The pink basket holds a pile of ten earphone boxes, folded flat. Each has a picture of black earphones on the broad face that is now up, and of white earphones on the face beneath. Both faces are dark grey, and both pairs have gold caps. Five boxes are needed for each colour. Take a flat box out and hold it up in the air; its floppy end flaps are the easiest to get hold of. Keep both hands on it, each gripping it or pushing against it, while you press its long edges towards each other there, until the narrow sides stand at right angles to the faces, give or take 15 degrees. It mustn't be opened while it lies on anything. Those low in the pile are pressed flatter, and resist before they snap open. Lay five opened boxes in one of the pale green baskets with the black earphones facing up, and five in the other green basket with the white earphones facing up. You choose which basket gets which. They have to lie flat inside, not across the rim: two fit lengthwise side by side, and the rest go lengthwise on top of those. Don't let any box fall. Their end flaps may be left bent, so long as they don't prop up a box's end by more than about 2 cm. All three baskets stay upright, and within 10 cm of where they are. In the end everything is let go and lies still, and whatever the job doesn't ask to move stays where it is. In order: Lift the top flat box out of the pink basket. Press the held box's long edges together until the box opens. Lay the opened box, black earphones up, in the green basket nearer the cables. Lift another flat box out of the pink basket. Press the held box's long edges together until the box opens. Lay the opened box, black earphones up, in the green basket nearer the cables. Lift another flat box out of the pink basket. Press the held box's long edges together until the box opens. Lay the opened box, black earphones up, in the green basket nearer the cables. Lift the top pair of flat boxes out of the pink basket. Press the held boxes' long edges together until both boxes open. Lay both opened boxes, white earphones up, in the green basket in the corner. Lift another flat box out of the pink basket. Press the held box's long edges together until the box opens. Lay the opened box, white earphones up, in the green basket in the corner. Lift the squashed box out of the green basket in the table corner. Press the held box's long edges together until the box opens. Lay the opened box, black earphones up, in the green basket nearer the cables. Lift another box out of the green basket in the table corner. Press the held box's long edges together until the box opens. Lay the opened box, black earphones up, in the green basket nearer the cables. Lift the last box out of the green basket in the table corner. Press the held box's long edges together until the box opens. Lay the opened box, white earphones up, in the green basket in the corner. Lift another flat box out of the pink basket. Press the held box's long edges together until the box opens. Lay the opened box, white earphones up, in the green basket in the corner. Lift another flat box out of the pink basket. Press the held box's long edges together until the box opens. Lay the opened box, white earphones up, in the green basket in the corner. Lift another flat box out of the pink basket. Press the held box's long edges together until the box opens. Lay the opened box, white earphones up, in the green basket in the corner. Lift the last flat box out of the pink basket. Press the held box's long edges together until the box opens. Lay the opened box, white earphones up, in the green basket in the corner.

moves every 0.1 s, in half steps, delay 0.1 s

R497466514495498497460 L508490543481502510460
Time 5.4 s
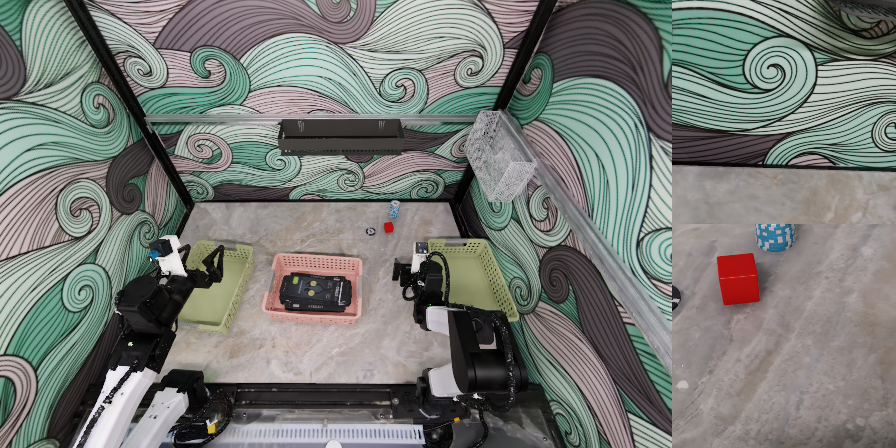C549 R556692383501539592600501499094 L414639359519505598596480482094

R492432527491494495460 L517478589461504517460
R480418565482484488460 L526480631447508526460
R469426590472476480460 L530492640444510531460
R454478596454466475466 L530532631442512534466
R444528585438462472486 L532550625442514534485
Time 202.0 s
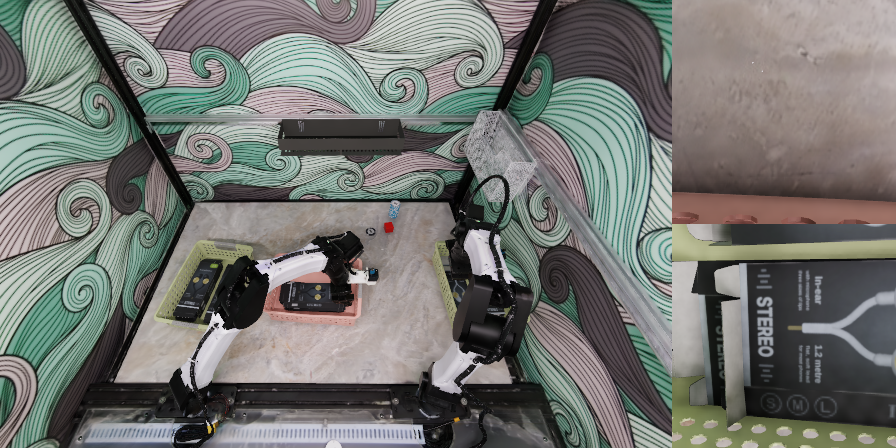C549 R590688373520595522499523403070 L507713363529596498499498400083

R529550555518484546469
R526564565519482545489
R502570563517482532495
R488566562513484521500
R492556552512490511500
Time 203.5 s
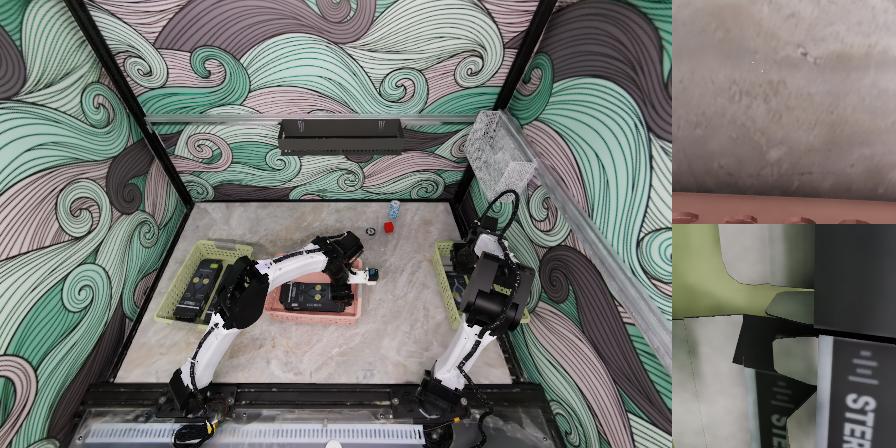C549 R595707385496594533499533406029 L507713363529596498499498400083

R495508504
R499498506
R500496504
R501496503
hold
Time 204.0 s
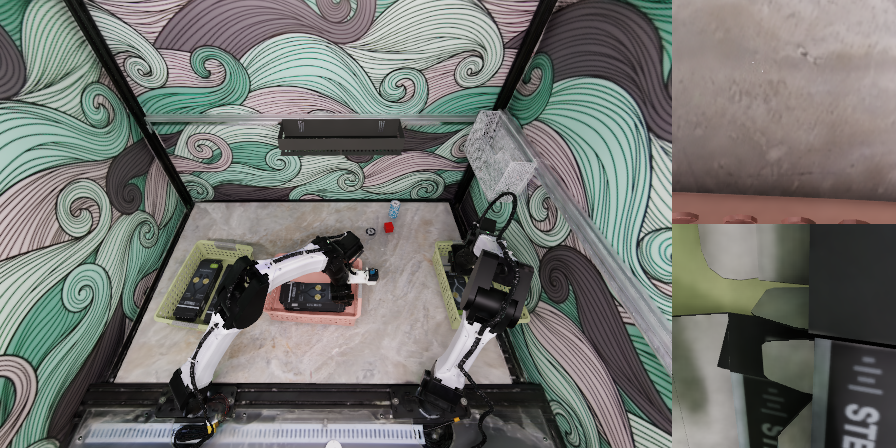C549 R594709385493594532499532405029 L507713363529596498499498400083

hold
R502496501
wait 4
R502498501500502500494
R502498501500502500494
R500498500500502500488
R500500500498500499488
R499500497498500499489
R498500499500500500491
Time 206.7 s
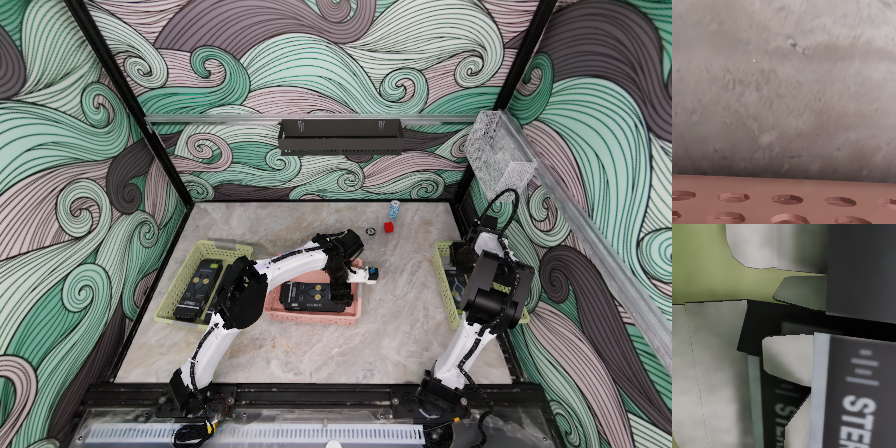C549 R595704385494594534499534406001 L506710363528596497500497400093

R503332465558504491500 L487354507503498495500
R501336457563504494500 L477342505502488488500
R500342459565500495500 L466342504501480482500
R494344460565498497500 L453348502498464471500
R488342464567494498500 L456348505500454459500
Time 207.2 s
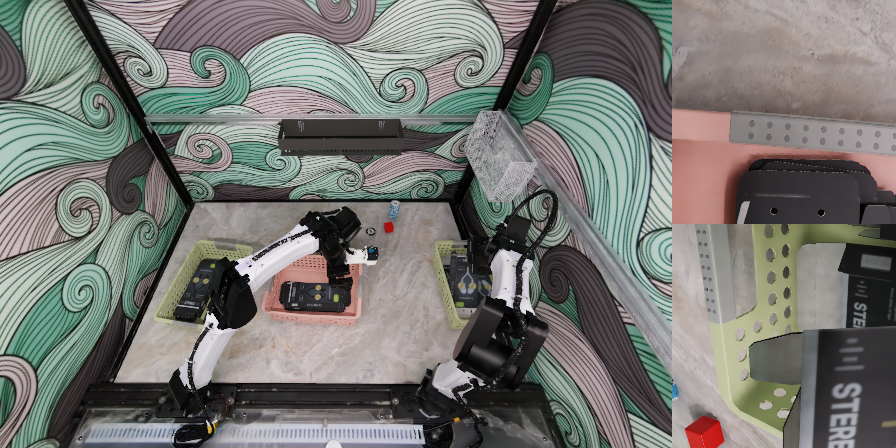C549 R596674375500578562496562422001 L504686365533594501505500400093

R473340474568490501500 L452352503499446449500
R462340481566486505500 L457354504501444441500
R433358509553474511500 L461358501500444434500
R406376530543462517500 L460362498499446431500
R371396552528448524500 L456366489499450427500
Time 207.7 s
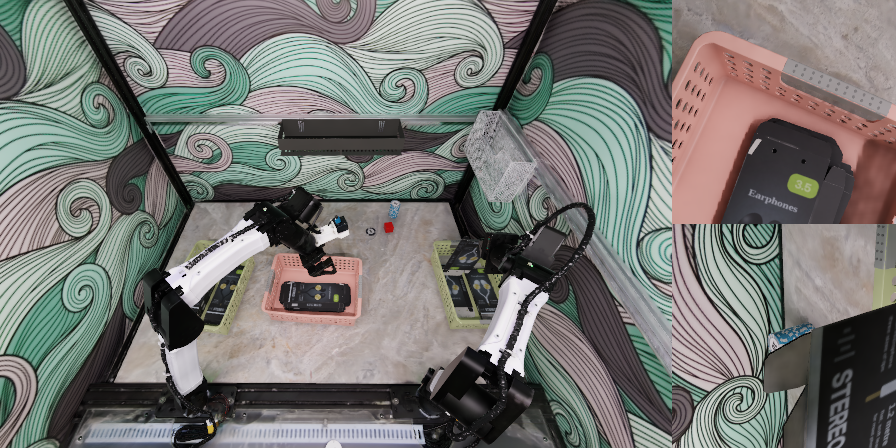C549 R592648369497553585496584447001 L490661363553583515537493408093

R344410562518436530500 L451368482499452424500
R331430557504434534500 L446376470498456421500
R335444546498436533500 L443378462500460418500
R334450527492438530500 L439390450499466415500
R335448516493440528500 L436398442500470413500
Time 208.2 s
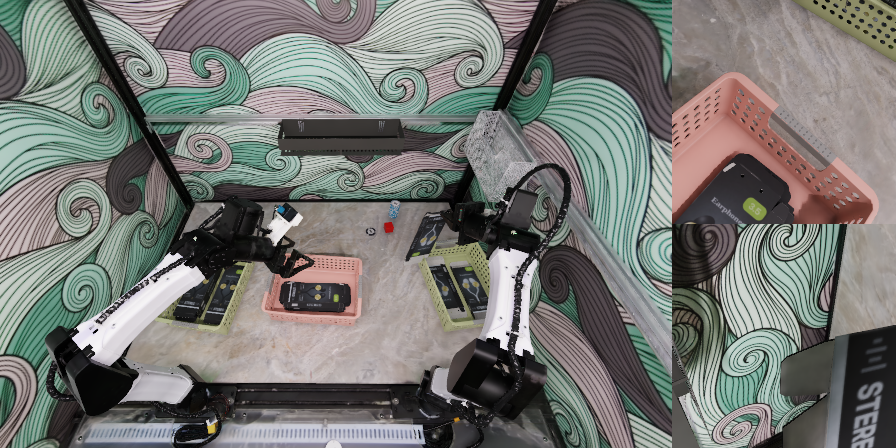C549 R562634382456545578500586450001 L474644355574558533558470424093

R334448502490440526500 L435412432500476413500
R333452492487440527500 L435422423503482412500
R333454479485440526500 L440442414504490413500
R335458468483440527500 L442456411506496414500
R339460452481442526500 L468456439507502438500
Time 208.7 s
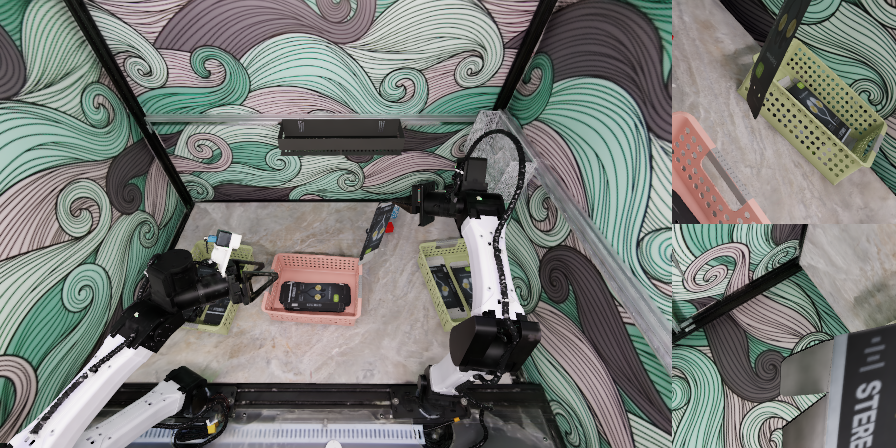C549 R528626384424542549508582443001 L457639338586521548549440437093

R343460445480442523500 L490450469509504459500
R348462432478442522500 L506444494510506478500
R353462423477442521500 L504464500509504487500
R360468411473442519500 L504474500507504492500
R364468402471442519500 L503476499508502493500
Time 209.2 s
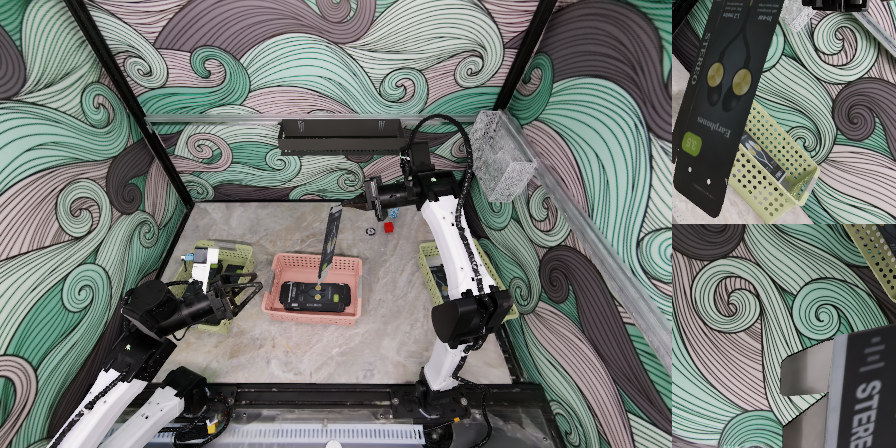C549 R496620374408536511522575437001 L454635332588502548536432437093

R413476427478460515500 L502482501507502495500
R458484456485478510500 L500486500506500497500
R495488481493492508500 L500492500
R504488497498498508500
R503488499501498507500
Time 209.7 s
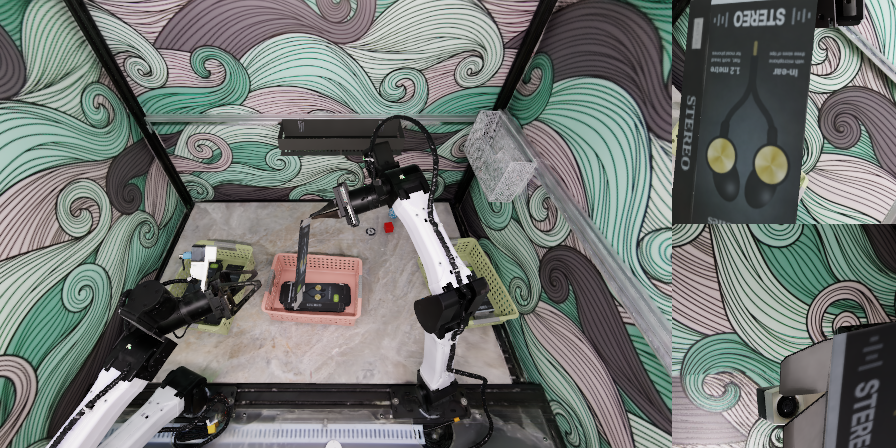C549 R481618363406533488532568434001 L454632332588498547533433434093

R503488499502496508500
R503488499505496507500
R500492500504498505500
R500494500505498503500
hold
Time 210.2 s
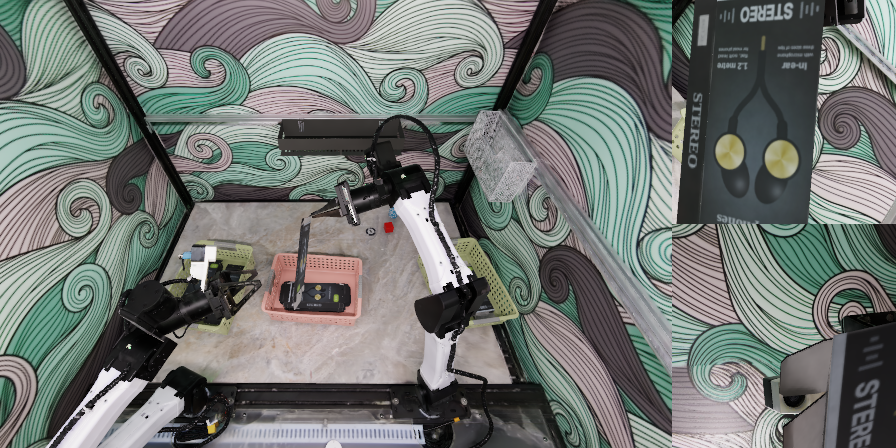C549 R481617363405530487531568433001 L454632332588498547533433434093

hold
hold
hold
hold
hold
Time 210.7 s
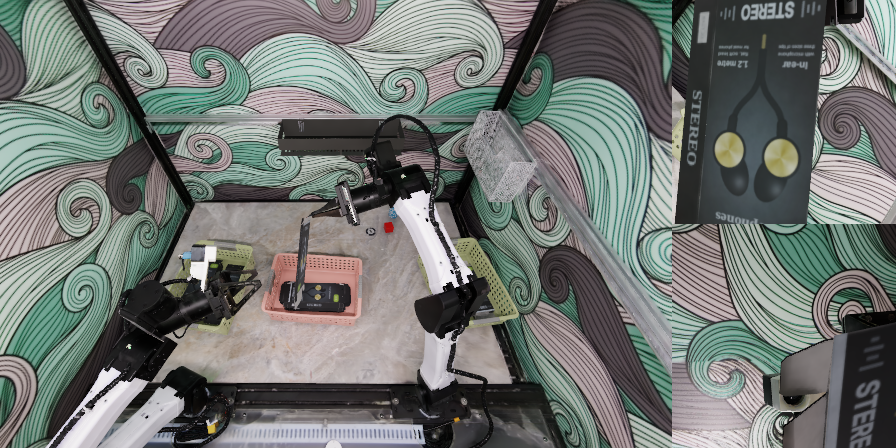C549 R481617362405529487531569434001 L454632332588498547533433434093

hold
hold
hold
hold
hold
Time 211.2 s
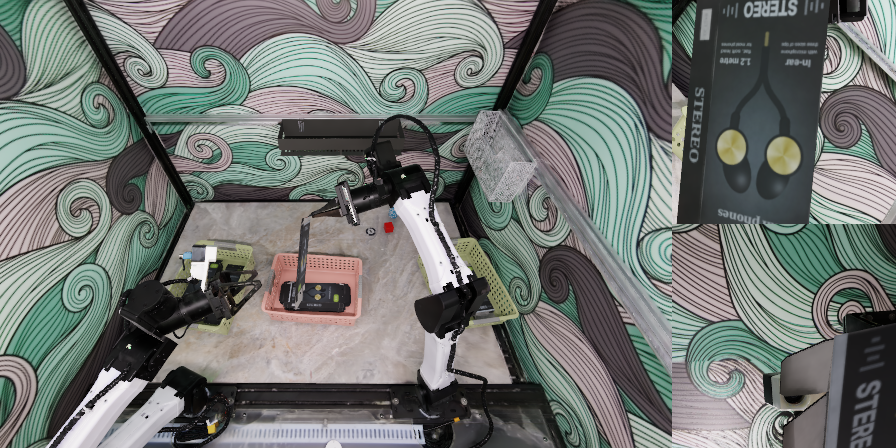C549 R481617362405529487531569434001 L454632332588499547534432434093

L531502531501514514500
L566506559502528529500
L589508574502534533500
L597506565507534533500
L588502535511524522500
L580486517517512511500
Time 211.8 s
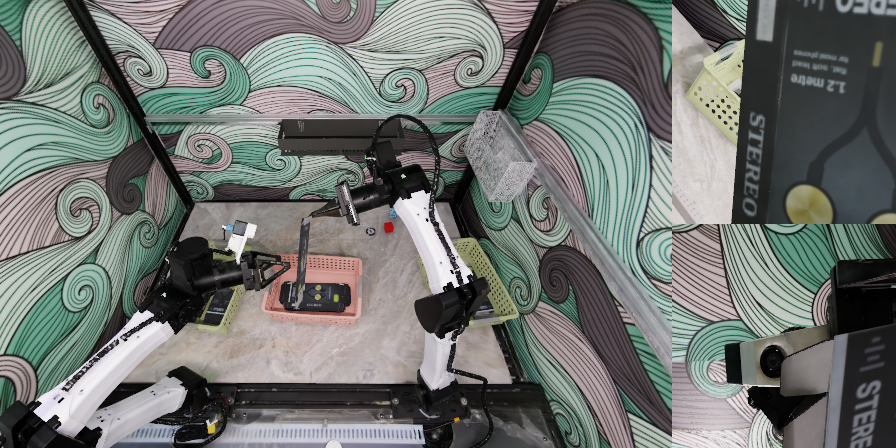C549 R481617362405529487531569435001 L468639347592519534538434435093

L560490515516504504500
L544492524512498500500
L525486530512502491500
L518476526510508482500
L517468514509518475500
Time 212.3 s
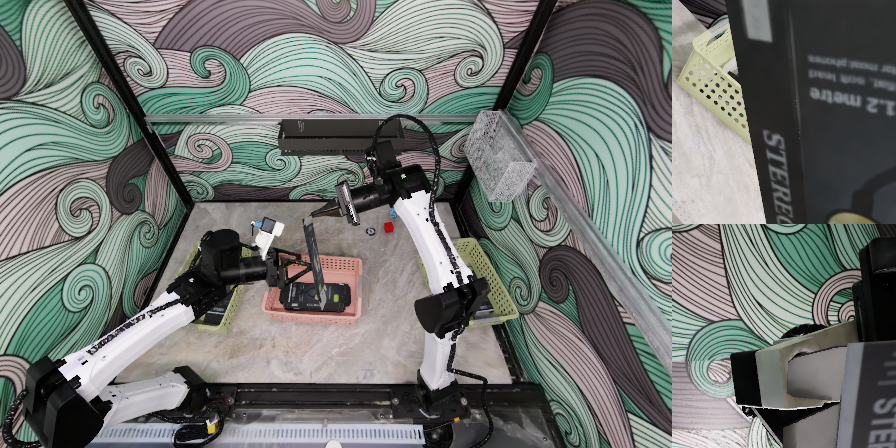C549 R481617362405529487531569435001 L479642349593523529537438431093

L518470501505526471500
L519476490501530469500
L519480483500534468500
L513478484500526475500
L506476485502518483500
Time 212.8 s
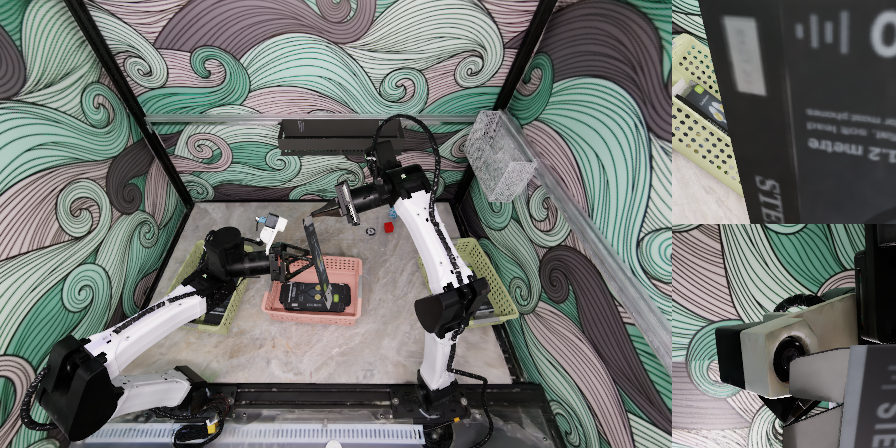C549 R481616362405529487531569435001 L482641351598509518520434428093

L502476488504512489500
L499482490504508493500
L499488493501506494500
L498492495
L499496497
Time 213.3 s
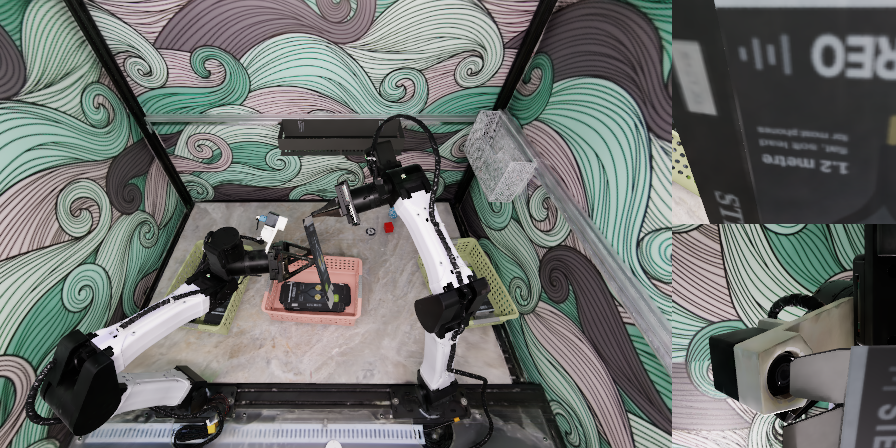C549 R481617362405529487531569435001 L483638350599504513512434426093

hold
hold
L500504500
L499506502
L501504503
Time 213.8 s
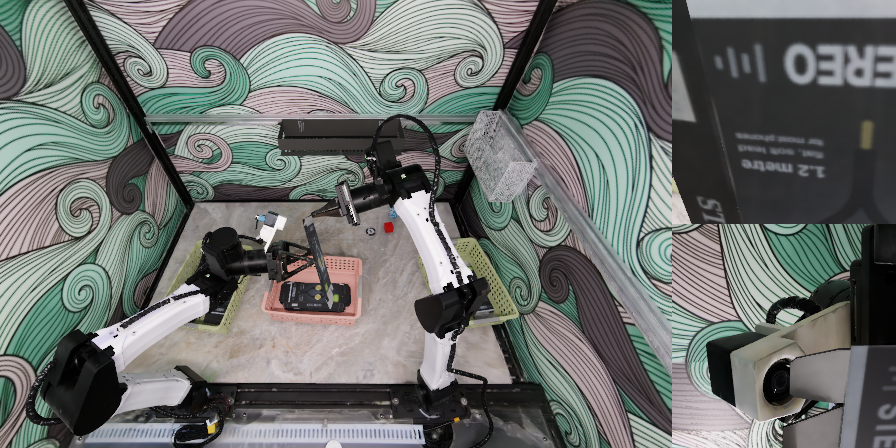C549 R481617362405529487531569435001 L483637349599502512510434426093

hold
hold
hold
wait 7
L495500502502492508500
L491502504503484515500
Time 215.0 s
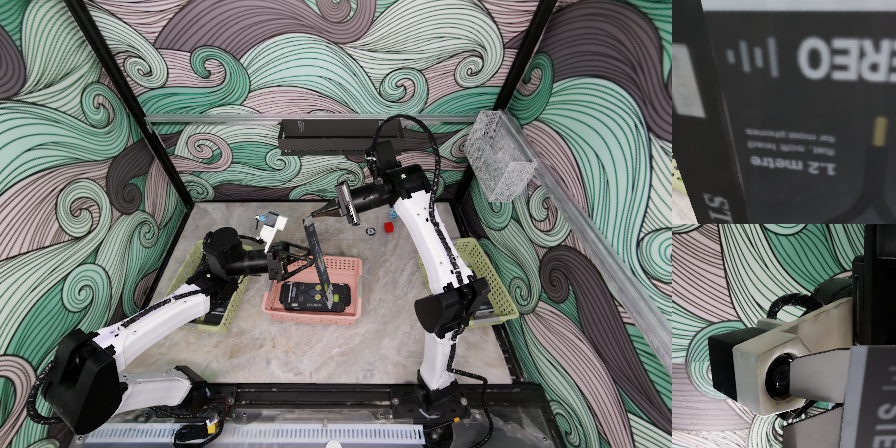C549 R481617362405529487531569435001 L483638349599503512511433426093

L486498504505478519500
L484486505510474519500
L483478498512474520500
L482480495510474524500
L456476480507482516500
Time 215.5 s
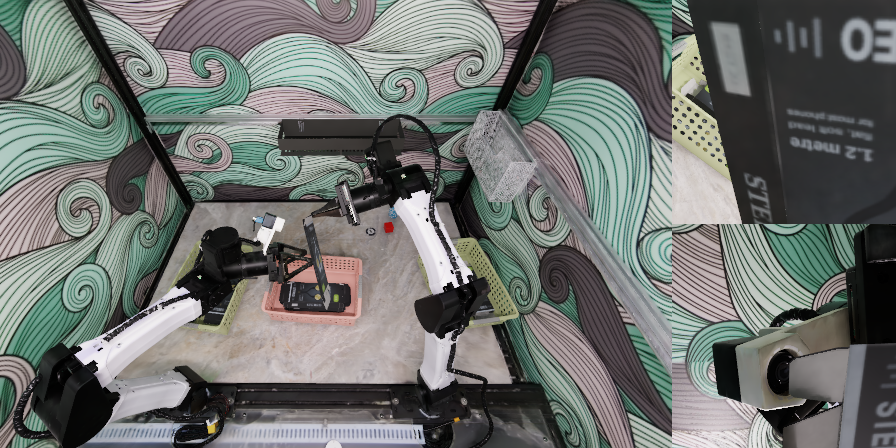C549 R481617362405529487531569435001 L480640350596514524527435429093

L431470468507490508500
L405470448506488494500
L394476432502486483500
L399492410499480472500
L406490405495472463500
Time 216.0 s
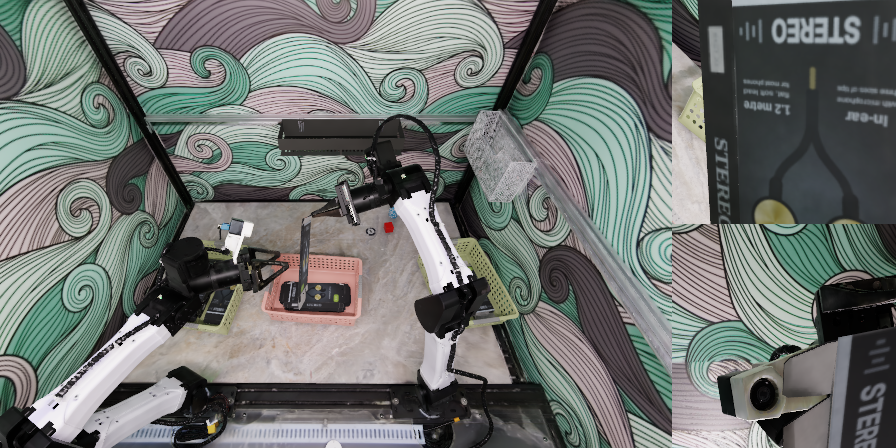C549 R481617362405529487531569435001 L464634343592511538536439430093

L443492434495480472500
L470488472495486481500
L491498509490492492500
L497510514490494497500
L497506510495496497500
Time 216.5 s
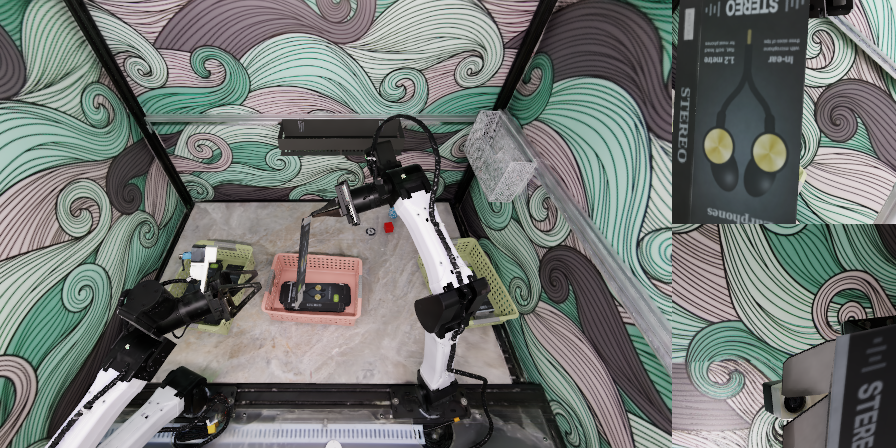C549 R481617362405529487531569435001 L455631331589499545533434432093

L497504505
L498502504
L497496501
L498494499
L498494499
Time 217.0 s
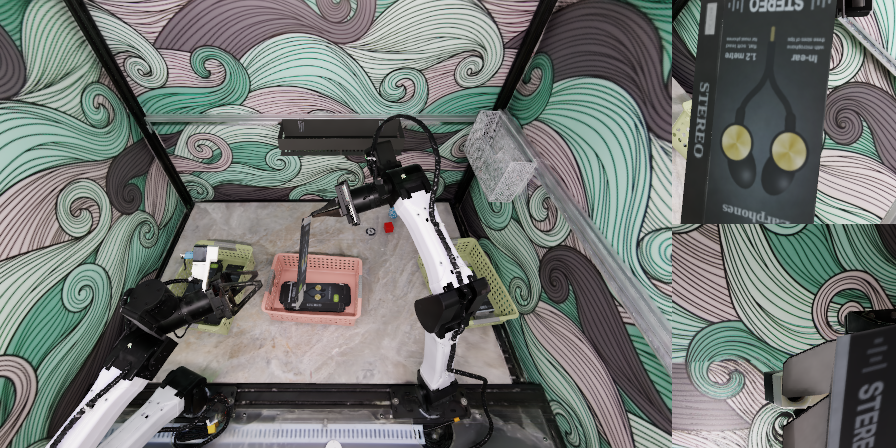C549 R481617362405529487531569435001 L455633332589500546534432435093

L499494497
hold
hold
hold
hold
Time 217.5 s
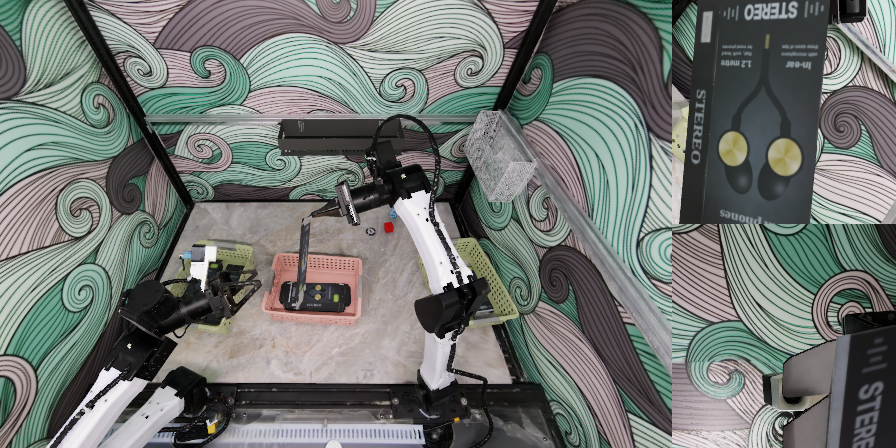C549 R481617362405529487531569435001 L454632332589498547534433434093

hold
L536504529501514514500
L573506559501528528500
L598508575502528538500
L607506564508526539500
L568500526511516526500
L529484505515508515500
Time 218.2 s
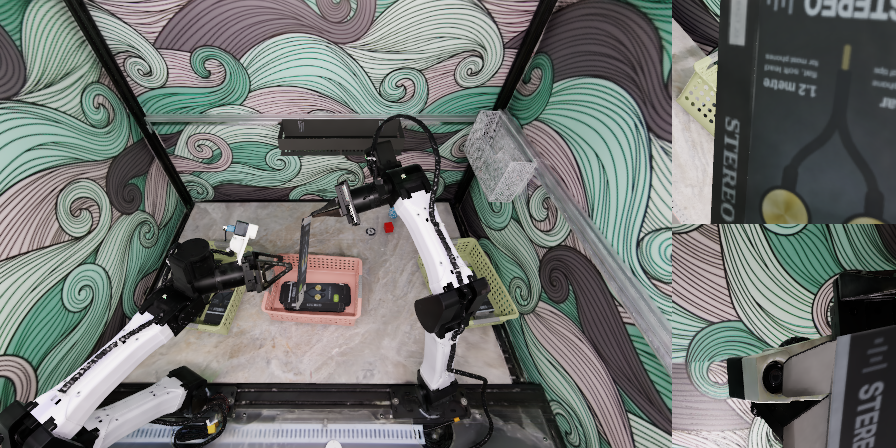C549 R481617362405529487531569435001 L470637345592517534537435434093

L503488499511502506500
L500492500506500506500
L500492500
L501492498
L501490498
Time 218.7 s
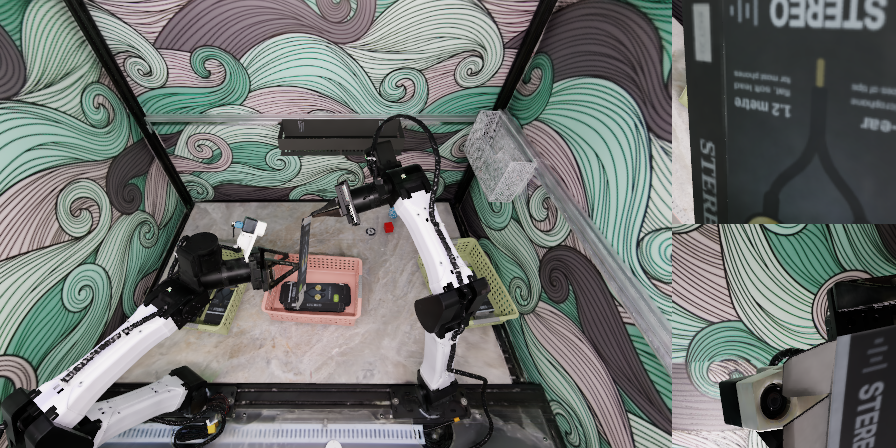C549 R481617362405529487531569435001 L471636345592520534538440430093

L501496498
hold
hold
hold
hold
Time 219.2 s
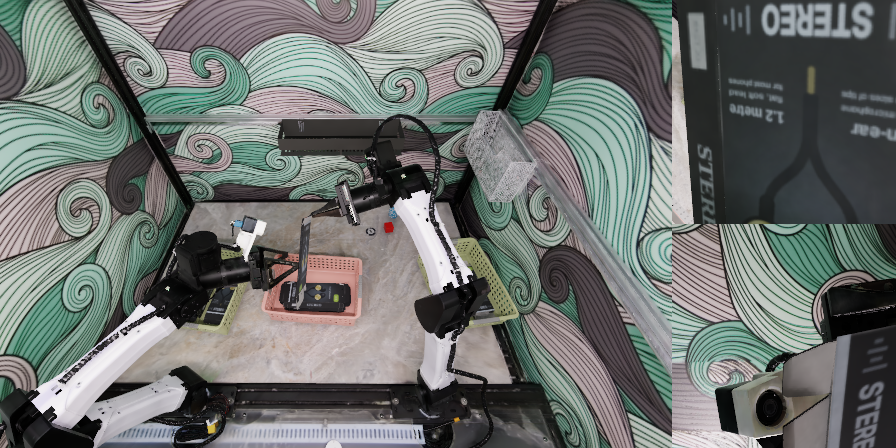C549 R481617362405529487531569435001 L471635345592520534539441430093

hold
L516498504
L532500508
L542504514
L541504521
L532502525501498494500
L524498527503500490500
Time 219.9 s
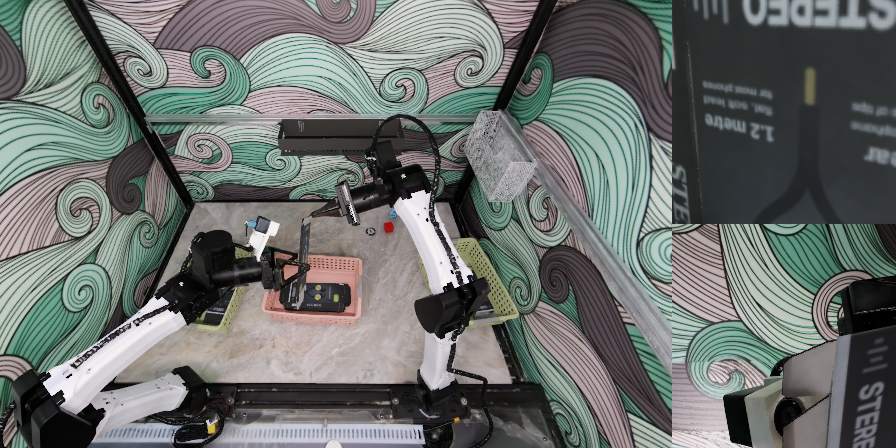C549 R481617362405529487531569435001 L478638346592523532539441429093

L517494523502506483500
L513494514500514479500
L512494502497522476500
L512502495496526475500
L515504490494530474500
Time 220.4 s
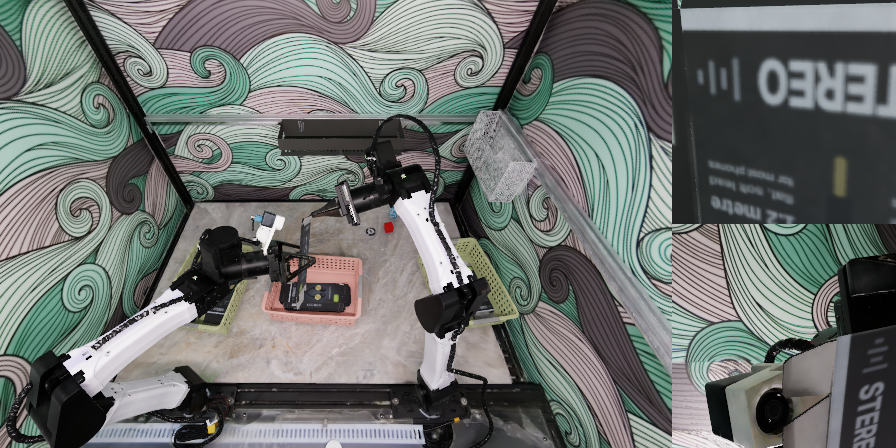C549 R481617362405529487531569435001 L481637350595514527530439427093

L515500485494530474500
L509498487497524480500
L502498488498516487500
L497500489498508492500
L495508493497506496500
